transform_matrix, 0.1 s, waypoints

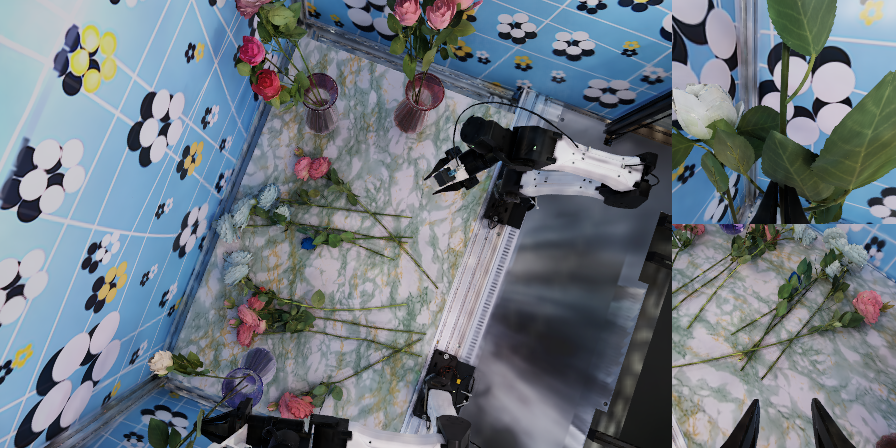R 242 -193 234, 49 58 -65, 77 -64 1, 36. L 526 444 417, 96 26 -2, 26 -96 10, 4. Camera 405 40 1210, 2 -6 -100, -93 -36 0
right matrix: 0.411 0.770 0.488 0.242 0.507 -0.638 0.579 -0.193 0.757 0.009 -0.653 0.234; gripper: 0.036
left matrix: -0.008 0.264 0.965 0.526 0.099 -0.960 0.263 0.444 0.995 0.098 -0.018 0.417; gripper: 0.004

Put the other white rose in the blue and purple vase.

right matrix: 0.418 0.763 0.494 0.241 0.497 -0.647 0.579 -0.192 0.761 0.003 -0.649 0.234
left matrix: -0.093 0.259 0.961 0.520 0.068 -0.962 0.266 0.440 0.993 0.090 0.071 0.398; gripper: 0.000
